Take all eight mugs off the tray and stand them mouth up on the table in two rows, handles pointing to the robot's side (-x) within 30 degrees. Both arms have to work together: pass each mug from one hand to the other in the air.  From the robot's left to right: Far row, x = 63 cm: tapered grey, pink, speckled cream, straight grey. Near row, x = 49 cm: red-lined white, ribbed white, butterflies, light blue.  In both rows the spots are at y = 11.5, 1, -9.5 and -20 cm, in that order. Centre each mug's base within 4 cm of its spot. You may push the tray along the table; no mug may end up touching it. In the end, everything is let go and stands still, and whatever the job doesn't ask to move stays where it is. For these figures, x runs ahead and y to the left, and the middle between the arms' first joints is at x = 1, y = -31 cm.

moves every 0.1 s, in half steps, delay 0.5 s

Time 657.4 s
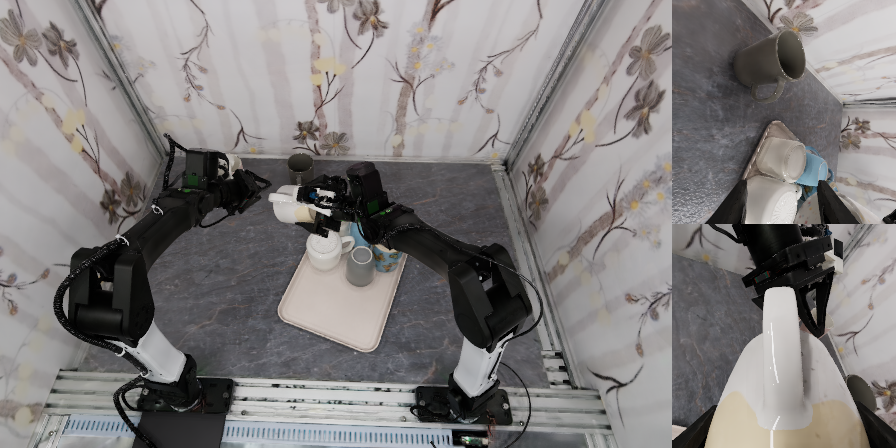C555 R483677383413535536516451586089 L458683397558559556561423518048

R523490493539492512490 L553464440465508462500
R512478492530494510490 L548464440464508464500
R505466493526494512490 L546464441465508466500
R500454496526496512490 L541466444467508470500
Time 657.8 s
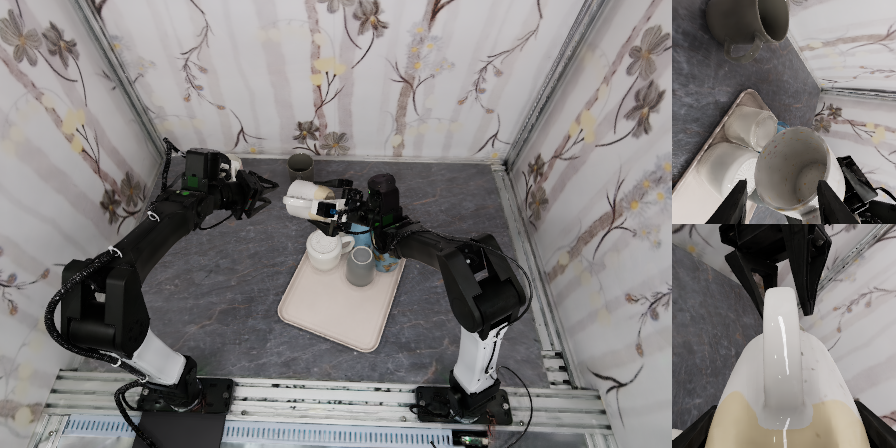C555 R489682388409517538516430569089 L465677389569554548546416528048

R500456496523496511490 L538468447469510473500
R503460496521496510490 L531476455473508478500
R503462496521496510490 L529482463478508482500
R501464497519498511490 L525484470483508484500
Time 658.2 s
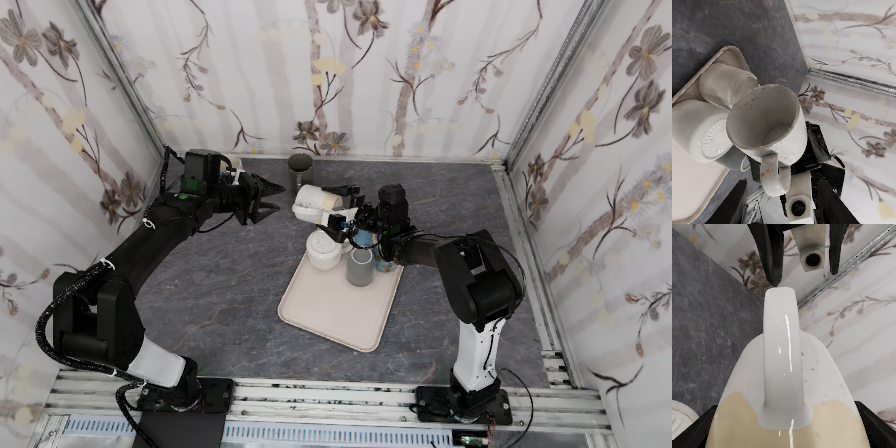C555 R493686387408512537515424563089 L471671380579548538531415542048

R502468499518498509490 L522484473487508487500
R500472500513500507490 L519490479491506491500
R500480500509500504490 L515492486494506492500
R501488502 L513496491495504494500
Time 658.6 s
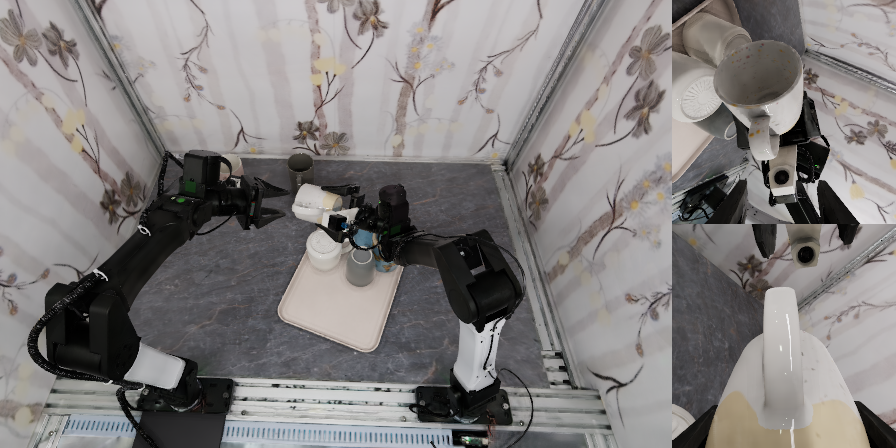C555 R493685387407510536515422561089 L474667374584544531525417551048

R501494502 L513498494496504496500
L513498494497504495500
L513498494498504496500
L509498496
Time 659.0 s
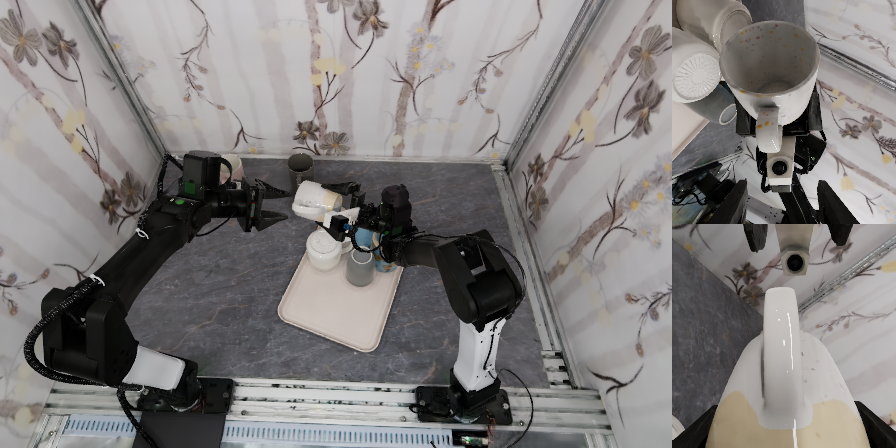C555 R493682387407505536517419556089 L476665371586542528522419554048

L506496499
L504496503
L502496504
L502498504
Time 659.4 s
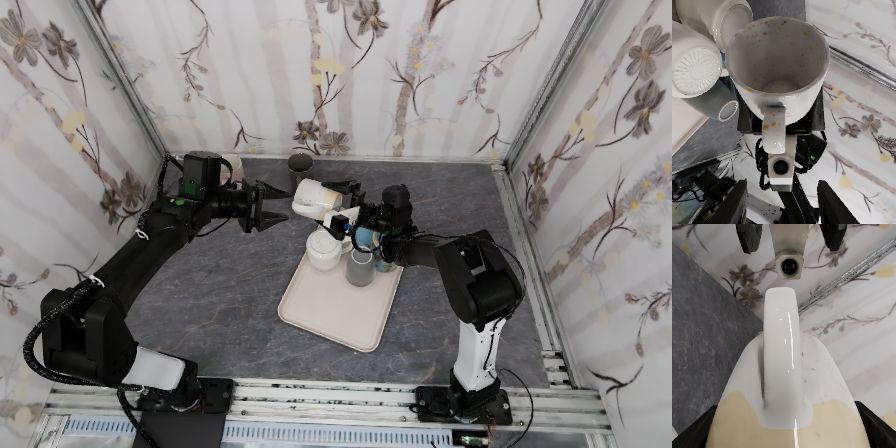C555 R493680387407504536517418554089 L477665370587542527521420556048

hold
hold
hold
hold
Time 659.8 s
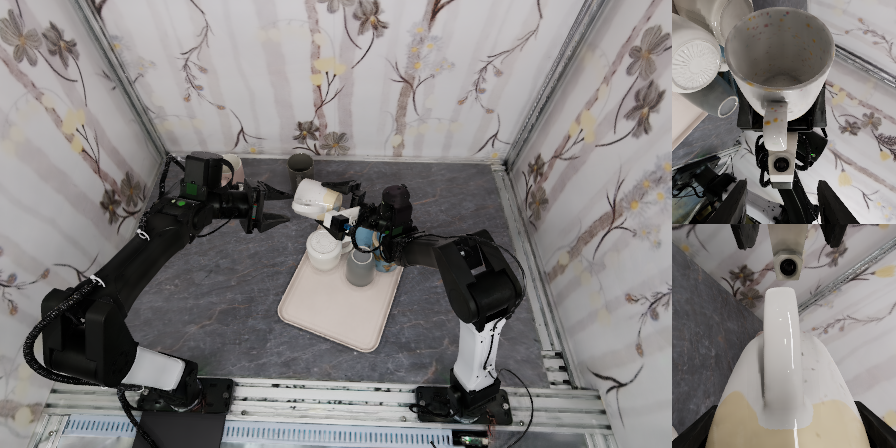C555 R493681387407504536518418554089 L477665369587541526521420556048

R486490494498500505490 L501508502497498504500
R472480489496500511490 L502516504497494508500
R460472482496500513490 L507520501496494511500
R450466476499500516490 L507524501495492512500
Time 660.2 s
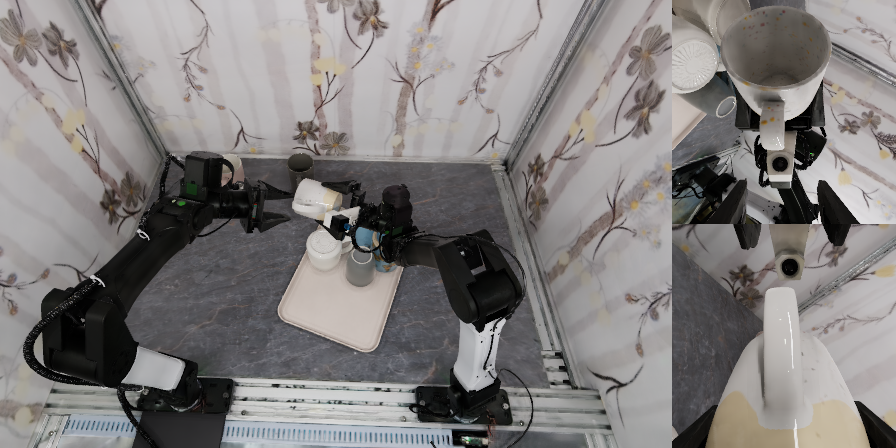C555 R493681387407504536518418555089 L477664370588541526521419555048

R448466472503500514490 L508524498493492513500
R452466475506500513490 L508524498493494513500
R466474481507502510490 L505522497494494510493
R475478486506502508490 L502518499495496507493
R485482492505502506490 L496514502495496507478
